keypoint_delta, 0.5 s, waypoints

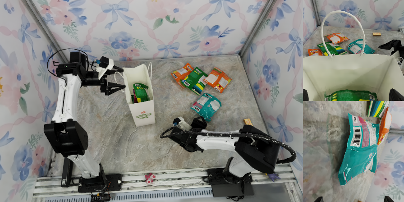R 221 894 366, 40 48 78, 24 -88 42, 62. L -144 643 468, 95 26 17, 18 -1 -98, 83. Camera 970, -2 87 49, 100 2 0

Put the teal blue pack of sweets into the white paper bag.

R508503498511487506500492499 L500500500499500505500500496
